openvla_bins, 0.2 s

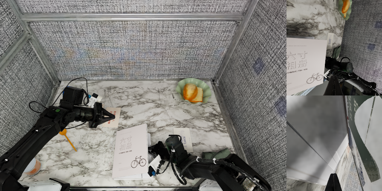R 23 273 846, -77 0 64, -41 -77 -49, 0. L -139 95 742, 84 16 53, 49 -66 -58, 0. Camera 888, 0 -64 -77

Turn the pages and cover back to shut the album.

134 138 139 128 128 129 0 111 129 133 123 115 132 0
